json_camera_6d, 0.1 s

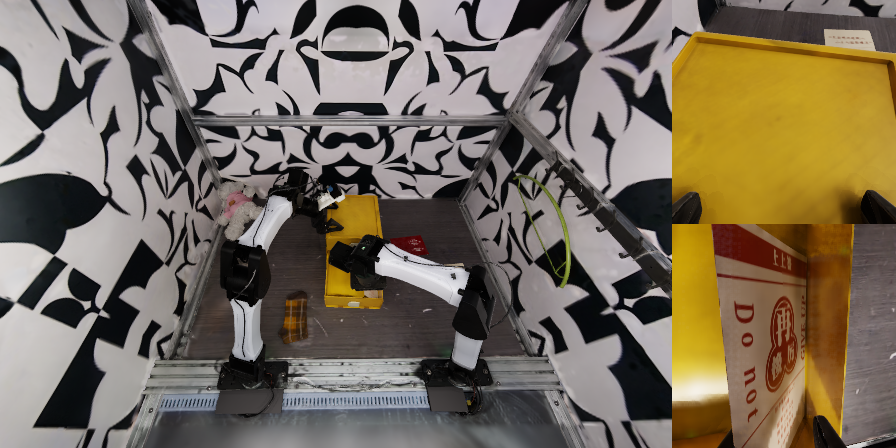R 108 188 801, 20 41 89, 98 -8 -18, 34. L 4 -24 867, 81 25 53, 16 77 -61, 89. Camera 894, 2 -63 -78
{"right": {"position": [0.108, 0.188, 0.801], "rotation": [0.004, -0.907, 0.422, 0.980, -0.080, -0.183], "gripper": 0.034}, "left": {"position": [0.004, -0.024, 0.867], "rotation": [0.560, -0.583, -0.589, 0.162, 0.774, -0.611], "gripper": 0.089}}

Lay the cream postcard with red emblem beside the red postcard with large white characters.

{"right": {"position": [0.109, 0.174, 0.791], "rotation": [0.015, -0.922, 0.387, 0.985, -0.054, -0.166], "gripper": 0.034}, "left": {"position": [0.001, -0.015, 0.881], "rotation": [0.587, -0.590, -0.555, 0.173, 0.761, -0.626], "gripper": 0.090}}
